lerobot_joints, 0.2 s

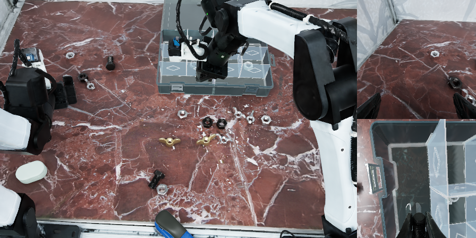R joints 27 131 106 -50 -16 -60, 426 -35 43, 9 36 -93, 100 -3 8, 15. L joints 0 91 18 48 -16 -4, 364 346 67, 86 27 -42, 27 -96 -6, 95. Camera -124 -5 708, 53 3 -85, 5 -100 0
{"right_j1.pos": 27.4, "right_j2.pos": 131.3, "right_j3.pos": 106.4, "right_j4.pos": -50.5, "right_j5.pos": -16.4, "right_j6.pos": -60.3, "right_grip.pos": 16, "left_j1.pos": 0.3, "left_j2.pos": 90.7, "left_j3.pos": 17.6, "left_j4.pos": 47.6, "left_j5.pos": -16.0, "left_j6.pos": -3.6, "left_grip.pos": 100}

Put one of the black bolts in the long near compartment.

{"right_j1.pos": 27.5, "right_j2.pos": 131.0, "right_j3.pos": 106.5, "right_j4.pos": -49.5, "right_j5.pos": -17.4, "right_j6.pos": -61.0, "right_grip.pos": 0, "left_j1.pos": 0.3, "left_j2.pos": 90.7, "left_j3.pos": 17.6, "left_j4.pos": 47.6, "left_j5.pos": -16.0, "left_j6.pos": -3.6, "left_grip.pos": 100}
